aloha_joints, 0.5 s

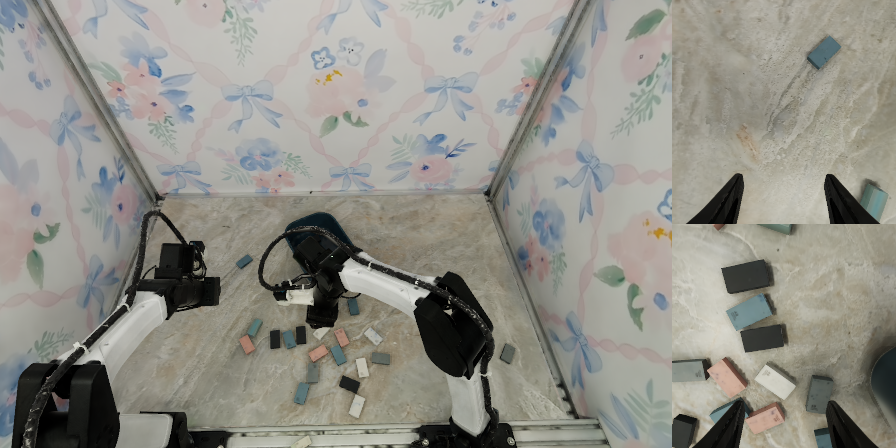R joints 46 114 88 -53 -10 -39, 274 16 82, 0 26 -97, 100 -8 -2, 60. L joints -2 78 48 -29 -2 -2, 332 294 104, 50 0 -86, -1 -100 0, 56. Camera -113 -22 907, 63 -2 -78, -2 -100 0
[-0.038, 1.366, 0.835, -0.506, -0.032, -0.029, 0.63, 0.795, 1.987, 1.539, -0.924, -0.178, -0.677, 0.67]

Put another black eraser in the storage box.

[-0.038, 1.366, 0.835, -0.506, -0.032, -0.029, 0.63, 0.835, 1.983, 1.434, -0.764, -0.245, -0.774, 0.67]
